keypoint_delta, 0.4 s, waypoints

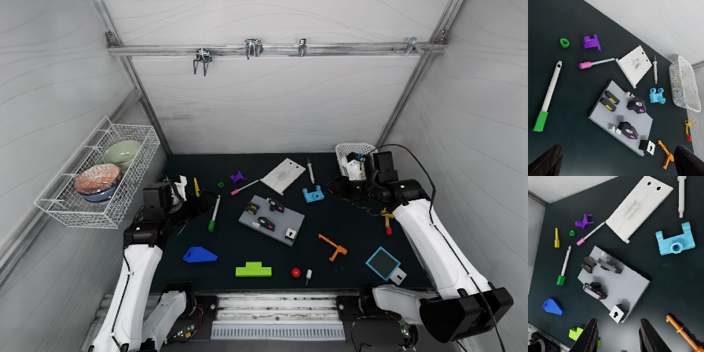R 222 583 432, -48 70 53, 86 50 12, 32. L -204 605 398, 41 57 72, 79 -62 4, 95. Camera 862, -1 76 65, 100 1 0

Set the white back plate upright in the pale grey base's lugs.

R411503555537567420532535447 L500499501500501499500500500
